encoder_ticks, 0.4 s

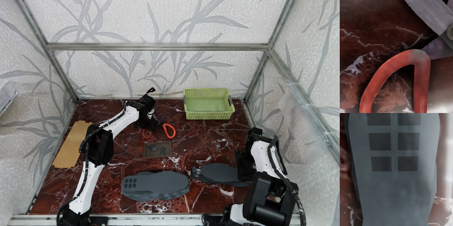R joints -20 81 54 -64 1 77, 206 -384 79, -2 -1 -100, -99 14 2, 85. L joints -27 140 122 -58 -4 -12, 479 66 39, 24 -7 -97, -26 -96 0, 81. Camera -124 -59 888, 64 0 -76, 0 -100 0
1821,2972,2667,1319,2056,2924,85,1740,3638,3438,1392,2005,1914,81

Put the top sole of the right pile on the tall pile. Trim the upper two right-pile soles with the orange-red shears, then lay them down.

1827,2981,2612,1392,2058,2928,86,1743,3658,3401,1445,2003,1913,81
